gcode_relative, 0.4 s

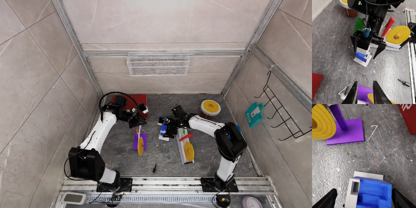R 318 1 88, 6 63 -77, 99 -13 -3, 88. L 299 135 239, 13 -77 -62, -97 -24 9, 24. Camera -116 60 901, 64 0 -77, 0 -100 0

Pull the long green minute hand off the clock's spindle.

T1 G91 G1 X3.2 Y-21.6 Z30.3 A0.7 B-1.2 C-0.9 S87.6
T2 G91 G1 X0.0 Y0.0 Z0.0 A0.0 B0.0 C0.0 S24.7
